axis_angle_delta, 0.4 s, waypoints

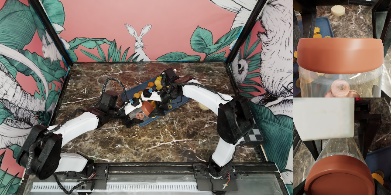R 265 7 162, -20 75 -63, 98 20 -7, 83. L 251 58 129, 22 -82 -53, -96 -26 0, 82. Camera -139 8 871, 55 1 -83, 0 -100 -2

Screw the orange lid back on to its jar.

right position: -0.1 0.2 -0.4; rotation: 0.39 0.74 0.55 0.7; gripper: 4.2
left position: -0.2 0.1 -0.2; rotation: 0.59 0.81 0.00 1.2; gripper: 4.1
